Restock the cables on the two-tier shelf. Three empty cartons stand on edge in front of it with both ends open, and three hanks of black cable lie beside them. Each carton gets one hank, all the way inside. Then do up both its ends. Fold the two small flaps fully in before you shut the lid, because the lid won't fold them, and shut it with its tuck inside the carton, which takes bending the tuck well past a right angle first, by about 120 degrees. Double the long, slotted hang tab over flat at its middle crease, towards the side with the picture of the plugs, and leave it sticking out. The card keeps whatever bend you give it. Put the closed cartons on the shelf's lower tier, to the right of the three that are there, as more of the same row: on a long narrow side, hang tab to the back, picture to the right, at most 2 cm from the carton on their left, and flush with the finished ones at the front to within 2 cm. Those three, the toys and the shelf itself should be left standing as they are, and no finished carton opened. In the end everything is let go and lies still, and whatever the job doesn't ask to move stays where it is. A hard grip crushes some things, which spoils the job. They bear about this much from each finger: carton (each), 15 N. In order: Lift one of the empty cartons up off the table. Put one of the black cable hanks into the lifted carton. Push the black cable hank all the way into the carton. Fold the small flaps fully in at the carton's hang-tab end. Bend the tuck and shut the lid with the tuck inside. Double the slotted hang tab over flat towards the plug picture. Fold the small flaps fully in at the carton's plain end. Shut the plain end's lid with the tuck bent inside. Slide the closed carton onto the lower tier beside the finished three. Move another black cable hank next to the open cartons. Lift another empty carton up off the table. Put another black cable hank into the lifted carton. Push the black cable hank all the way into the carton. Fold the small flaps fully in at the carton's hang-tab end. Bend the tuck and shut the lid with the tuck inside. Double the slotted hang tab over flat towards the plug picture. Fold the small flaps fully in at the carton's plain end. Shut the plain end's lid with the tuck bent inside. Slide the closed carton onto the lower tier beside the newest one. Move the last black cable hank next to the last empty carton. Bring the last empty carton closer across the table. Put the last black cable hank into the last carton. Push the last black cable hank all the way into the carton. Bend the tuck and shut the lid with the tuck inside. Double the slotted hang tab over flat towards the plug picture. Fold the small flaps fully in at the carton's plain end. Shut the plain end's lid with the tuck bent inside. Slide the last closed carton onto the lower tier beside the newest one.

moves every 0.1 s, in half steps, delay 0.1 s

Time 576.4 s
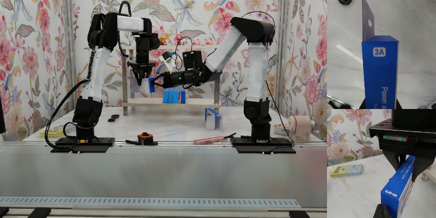C511 R484534579410514540541504591002 L472541598497600506581499558021

R543540518493586472530 L494500498
R545556520489592468518 L494500500
R543550522489592468516 L492500500
R539532522493590472507 L492500500
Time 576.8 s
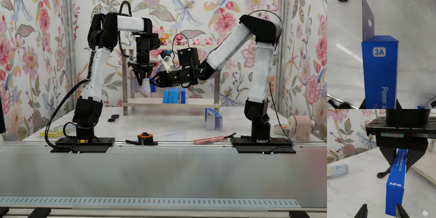C511 R484533576429521567569501573036 L473541598498600505582499558021

R525526517491568480500 L494500500
R515536511489548484500 L494500500
R523546515491534484500 L494500500
R525546515493524484500 L494500500
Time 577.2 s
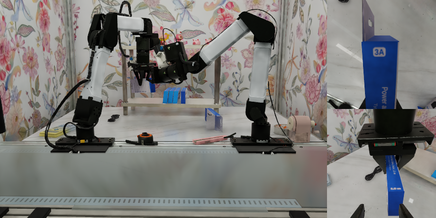C511 R482530575444522580582503557040 L473541598497600505582499558021

R525544515495518484500
R521540513497514484500
R519538511497512484500
R517538511497510484500
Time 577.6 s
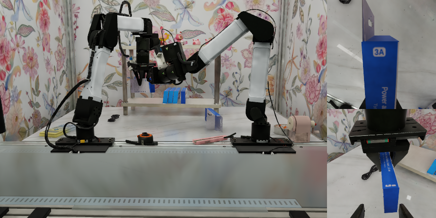C511 R483532576448524582585503553040 L472541598496600505582500558021

R514534509497508486500
R510522506500506490500
R508510504500504494500
R504504504
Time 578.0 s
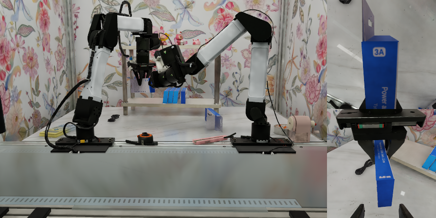C511 R485536577453528584587498550040 L472541598496600505582500558021

hold
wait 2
R506502504502504498500 L516500489498508500500
R514506505502508494500 L533500478498514500500
R516508507502508492500 L545500470500518500500
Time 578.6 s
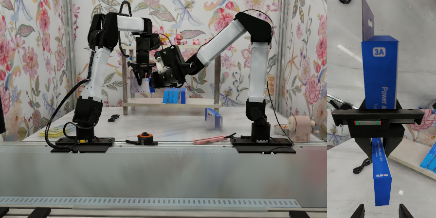C511 R486536577454528584587497548040 L473541597496600505583500556021

R516508505502508492500 L553500468500520500500
R512506503502506494500 L541500474500516500500
R510504504502504496500 L529500481500510500500
R506504504500502496491 L518500491
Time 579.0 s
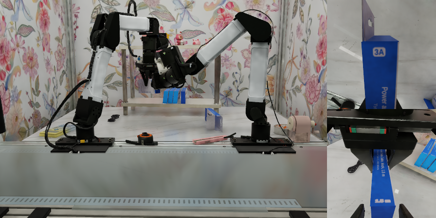C511 R488537578458529586589494545040 L481541592497600505588501548021

R504504502500502498491 L510500496
R502502500500500498484 L506500498
R502500500500500498489 L506500500
R502502500500500498494 L506500500
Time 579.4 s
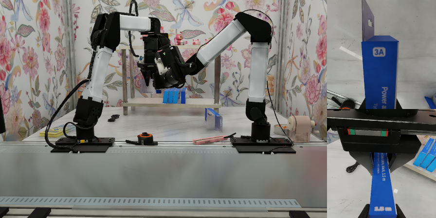C511 R488537578458529586589494545023 L481541592497600505588500547021

L504500500
L504500500500502500529
L504500500500502500529
L504500500500502500516
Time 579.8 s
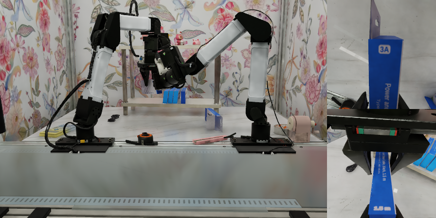C511 R488538578459530586589493545022 L482541591496600505589501546049

R500496500
R500494500
R500494500
R498502502502500506500 L500496502
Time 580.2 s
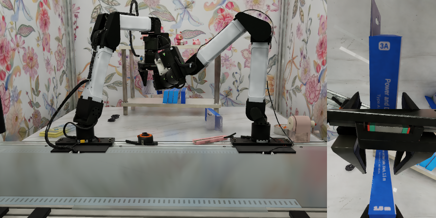C511 R488538578459530586589492545022 L482541591497600505589500546049

R494510502502500508500 L500490502
R496526502502500508500 L500486502
R498544500 L500484500
R504548500502502500500 L498490500
